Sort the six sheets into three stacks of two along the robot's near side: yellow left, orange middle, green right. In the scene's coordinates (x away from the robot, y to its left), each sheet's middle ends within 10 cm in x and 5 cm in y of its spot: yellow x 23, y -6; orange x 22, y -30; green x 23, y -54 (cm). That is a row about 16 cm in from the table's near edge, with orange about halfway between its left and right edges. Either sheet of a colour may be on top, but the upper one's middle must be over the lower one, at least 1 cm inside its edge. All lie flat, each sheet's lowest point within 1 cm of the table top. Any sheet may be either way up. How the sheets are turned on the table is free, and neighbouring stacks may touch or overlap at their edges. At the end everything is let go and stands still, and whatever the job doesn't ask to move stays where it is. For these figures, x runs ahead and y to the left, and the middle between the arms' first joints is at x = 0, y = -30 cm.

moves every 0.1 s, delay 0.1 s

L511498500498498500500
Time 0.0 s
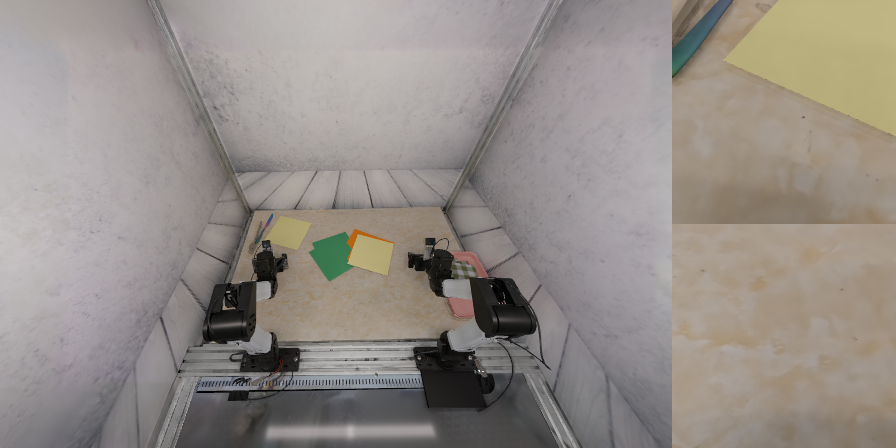C548 R601706379494544589600506503093 L427702383484548586599507515092

L522496499496497499500
L533495499492492498489
L535489501490487497489
L533488501488482496485
L529494496485478496491
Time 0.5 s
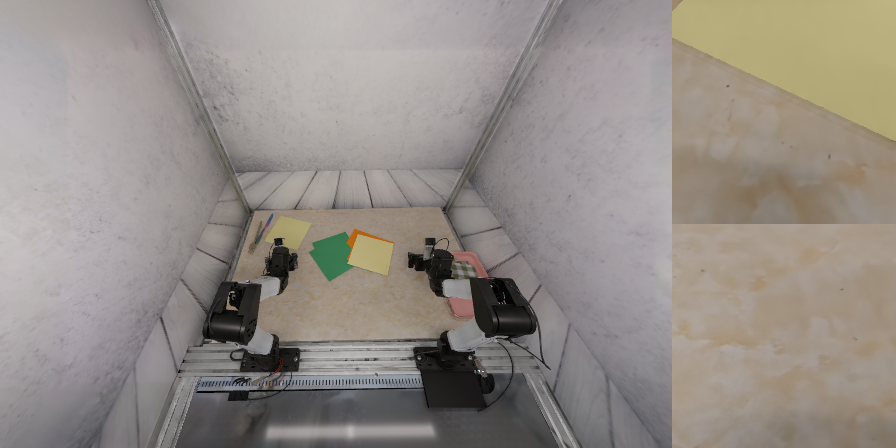C548 R601706379494544589600506503093 L443701385483557580598506516077

L527503490481477496487
L526512486479477496491
L526514482478477495487
L526512482479477495492
L527509482480477494487
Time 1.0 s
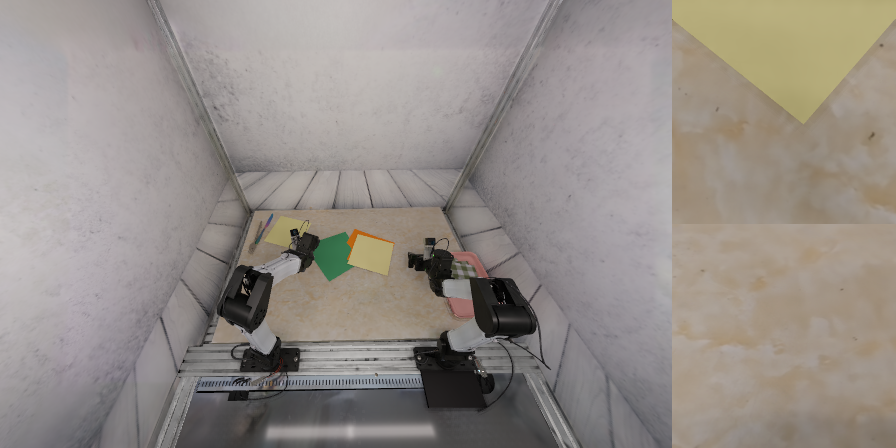C548 R601706379494544589600506503093 L461702385475574562594503534057

L528508482481478494491
L529508481481478493487
L531509480481479492491
L533510480481480491487
L534510479481480490491
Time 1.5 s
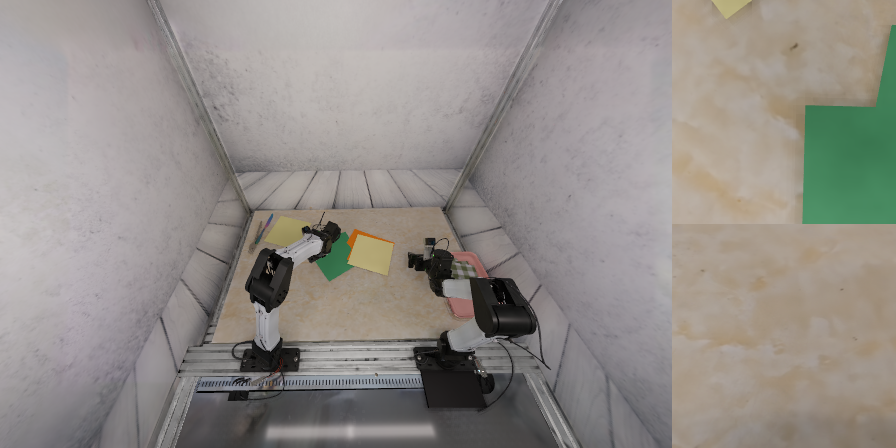C548 R601706379494544589600506503093 L477704384474587542584500554036

L535509479481480490493
L536508479481481489500
L537509479481481489500
L537509479482481488500
L537510479482481488500
